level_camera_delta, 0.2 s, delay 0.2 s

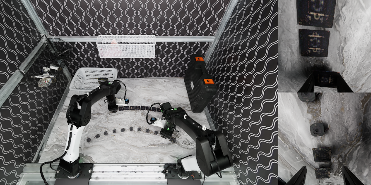R 170 818 335, -3 100 3, 47 -1 88, 62. L -188 853 524, 1 100 -4, 21 -4 -98, 37. Camera 879, 0 78 63, 100 0 0

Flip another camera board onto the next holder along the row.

R469455512500524538501 L505434493523499464495
